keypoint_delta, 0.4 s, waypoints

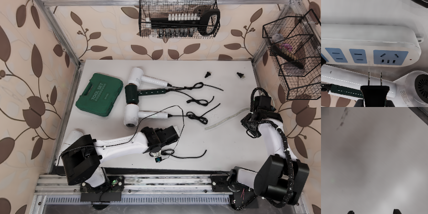R 426 852 337, 26 94 22, 62 1 -79, 33. L -57 861 312, -13 82 56, -96 4 -27, 20. Camera 946, -1 88 47, 100 2 0

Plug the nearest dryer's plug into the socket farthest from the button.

R499501500500499504504498496 L493500499513499503475502493
